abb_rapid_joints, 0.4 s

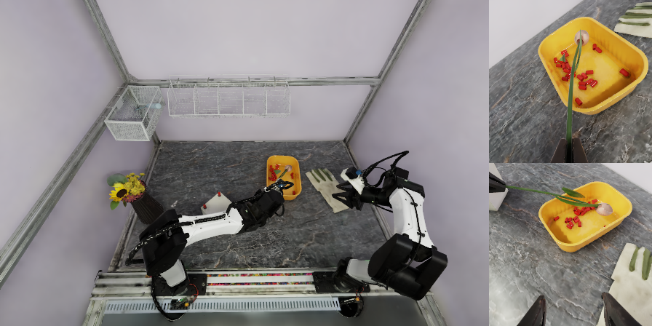R joints -30 75 64 -69 -53 -78, 274 -307 202, 49 65 -58, 79 -61 -1, 49. L joints -61 94 61 -5 -33 -1, 294 -44 156, 79 -31 -53, -53 -78 -33, 3. Camera -124 60 877, 63 -1 -78, -2 -100 0
T_ROB_R: MoveAbsJ [-29.9,75.3,63.5,-68.7,-53.5,-77.5], vmax, fine, tool0;
T_ROB_R: g_MoveTo 48.8;
T_ROB_L: MoveAbsJ [-61.5,94.2,61.4,-5.4,-33.4,-0.7], vmax, fine, tool0;
T_ROB_L: g_MoveTo 3.1;

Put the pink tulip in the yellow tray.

T_ROB_R: g_MoveTo 49.5;
T_ROB_L: MoveAbsJ [-61.8,95.1,61.2,2.4,-34.8,-0.9], vmax, fine, tool0;
T_ROB_L: g_MoveTo 0.0;
